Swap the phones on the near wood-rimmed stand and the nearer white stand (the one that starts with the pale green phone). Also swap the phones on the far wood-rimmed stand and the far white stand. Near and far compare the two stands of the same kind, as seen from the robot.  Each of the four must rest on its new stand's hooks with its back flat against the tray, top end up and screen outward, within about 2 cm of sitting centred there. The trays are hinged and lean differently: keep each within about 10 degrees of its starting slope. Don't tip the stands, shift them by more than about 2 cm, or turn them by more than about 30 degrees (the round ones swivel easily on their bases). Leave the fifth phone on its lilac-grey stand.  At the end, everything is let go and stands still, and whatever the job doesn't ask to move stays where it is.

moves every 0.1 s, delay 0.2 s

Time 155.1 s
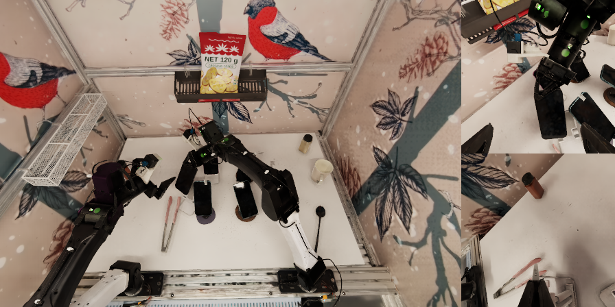C551 R451676379420560506544552573008 L441651356552535578574527439092

R499505497501497497493 L500507494
R498505496501498497493 L500508495
R498502496502498498493 L500508495
R498499497502498498493 L500507495
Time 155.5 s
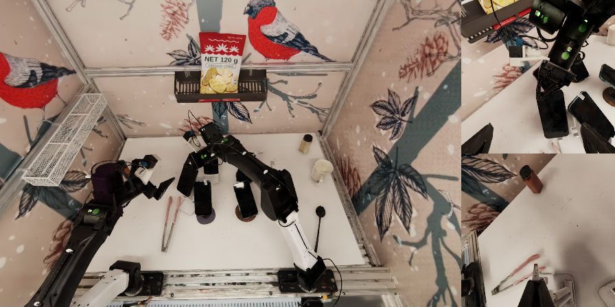C551 R451678379422562504545551573008 L441652356552535578574527438092

R497499497 L500505496
R497499496 L501502498
R497498497
R497498497
